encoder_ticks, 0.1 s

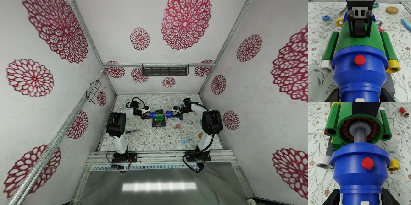R joints 5 109 74 -46 -55 -85, 358 -132 110, 5 82 -57, 99 4 13, 51. L joints -9 108 65 -24 62 64, 350 96 110, 3 -91 -42, -100 -3 0, 51. Camera -137 65 878, 65 -1 -76, -2 -100 0
2107,3285,2894,1529,1422,1086,51,1946,3277,2789,1773,2758,2774,51

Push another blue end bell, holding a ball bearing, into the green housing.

2129,3283,2894,1555,1427,1121,10,1946,3277,2789,1773,2758,2774,10
